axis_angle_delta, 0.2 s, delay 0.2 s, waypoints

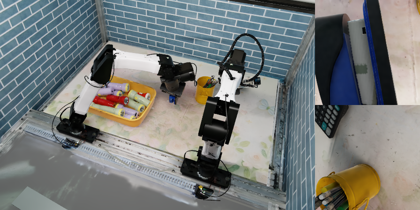R 327 -303 212, 60 0 -80, -75 -33 -57, 40. L 297 -64 128, 49 2 -87, -5 -100 -5, 48. Camera -590 -328 992, 65 26 -72, 37 -93 0

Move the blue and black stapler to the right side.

right position: 0.0 0.0 0.0; rotation: 0.27 0.14 0.95 0.4; gripper: 4.0
left position: -6.3 -11.1 -5.4; rotation: -0.15 0.03 -0.99 16.8; gripper: 0.4
